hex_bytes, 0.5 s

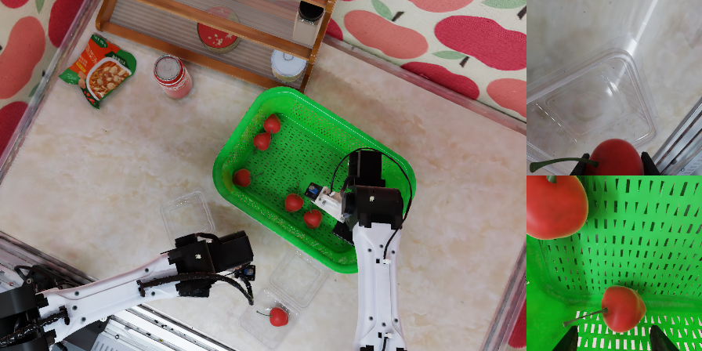R 193 903 -11, 16 98 -14, 53 3 85, 56. L -141 904 -114, -12 97 -23, -4 -23 -97, 37. Camera 966, 0 100 10, 100 0 0

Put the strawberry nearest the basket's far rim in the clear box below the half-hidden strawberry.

8078069217F58008056968037FA967801815808A32
